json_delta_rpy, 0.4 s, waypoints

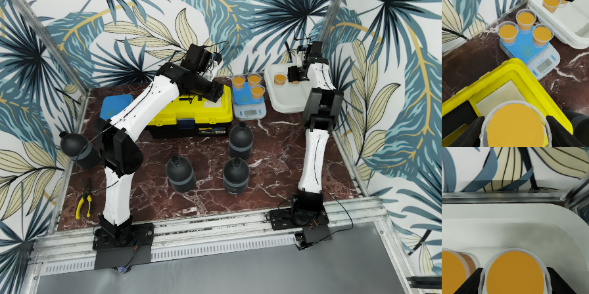R 635 -453 71, 64 -1 -77, -1 -100 0, 62. L 435 -49 228, 50 -41 -77, -63 -78 0, 62. Camera -181 -28 852, 51 -4 -86, -10 -99 -2

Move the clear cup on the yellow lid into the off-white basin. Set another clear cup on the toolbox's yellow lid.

{"right": {"rotation": {"roll": -0.4, "pitch": 0.0, "yaw": 0.2}, "grip": 0.64}, "left": {"position": {"x": -0.9, "y": 1.0, "z": 0.0}, "rotation": {"roll": 0.2, "pitch": 0.2, "yaw": 0.0}, "grip": 0.65}}
